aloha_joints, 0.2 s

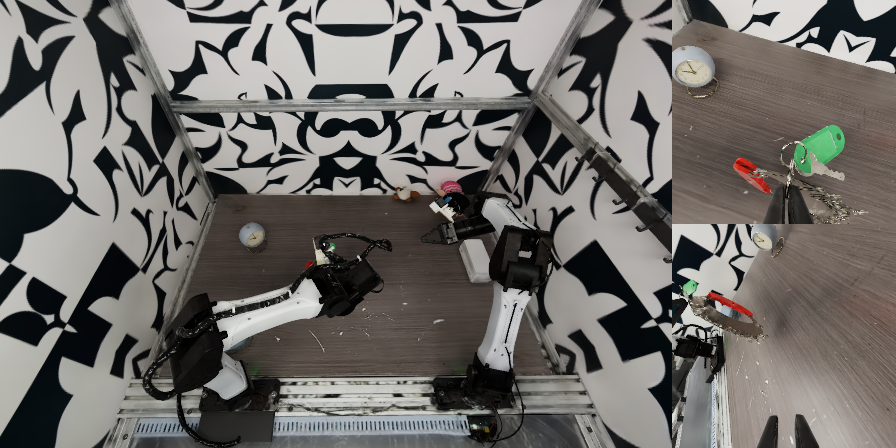R joints -10 133 109 -92 -63 -61, 408 -231 152, -1 92 -40, 57 -32 -76, 12. L joints -60 89 68 -43 -56 -67, 287 86 211, 83 23 -51, 31 -95 8, 1. Camera -116 62 885, 62 -1 -78, -1 -100 1
[-1.048, 1.561, 1.184, -0.753, -0.985, -1.174, 0.01, -0.181, 2.318, 1.911, -1.609, -1.107, -1.067, 0.13]

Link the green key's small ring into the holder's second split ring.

[-1.052, 1.617, 1.229, -0.938, -1.032, -1.298, 0.00, -0.181, 2.318, 1.911, -1.611, -1.107, -1.067, 0.12]
